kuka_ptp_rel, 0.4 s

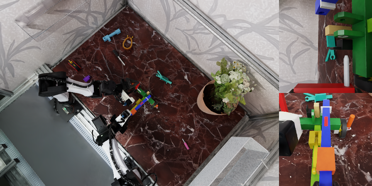R joints 78 88 55 -40 54 68, 198 -43 131, 83 -2 -56, 0 -100 3, 14. L joints -37 94 31 44 -8 76, 353 59 112, 82 -47 -32, -38 -2 -93, 62. Camera 179 -152 1166, 15 15 -98, 71 -70 0

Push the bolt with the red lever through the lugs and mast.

R: PTP_REL {A1 -0.20, A2 0.05, A3 0.30, A4 -0.18, A5 -0.08, A6 -0.22}
R: GRIP(0.0)
L: GRIP(20.5)
